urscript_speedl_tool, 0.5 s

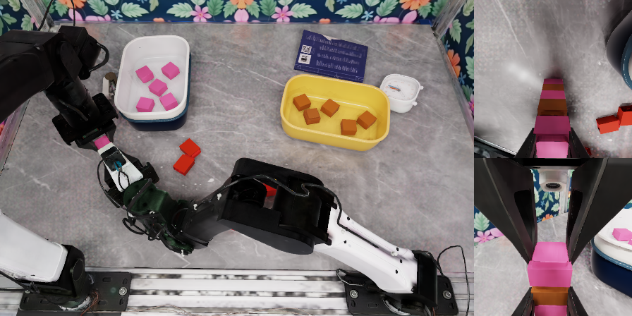R -266 634 347, -63 6 78, 78 -1 63, 31. L -281 593 366, 1 100 0, 80 -1 61, 31. Camera 701, -1 88 48, 100 1 0

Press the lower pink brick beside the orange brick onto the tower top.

speedl(in_tool([0.001, 0.000, 0.000, 0.00, 0.00, 0.00]), a=5) # right
rq_move(255) # right
speedl(in_tool([0.001, 0.000, 0.000, 0.00, 0.00, 0.00]), a=5) # left
rq_move(187) # left
